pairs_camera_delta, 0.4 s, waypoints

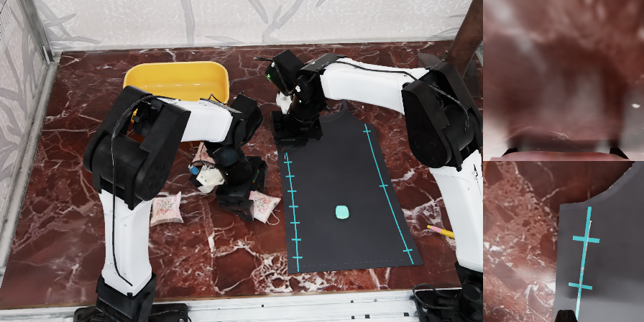R 96 -31 1097, -20 51 84, 97 -2 24, 0. L 24 87 1028, 34 67 65, 35 -74 58, 63. Camera 883, 0 -61 -79

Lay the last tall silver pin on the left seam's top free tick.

R: position x=+8 y=+14 z=+1 rotation rx=-2.5 ry=+1.5 rz=-0.5 grip=-1 | L: position x=+0 y=+0 z=+0 rotation rx=-0.1 ry=+0.1 rz=+0.0 grip=-21
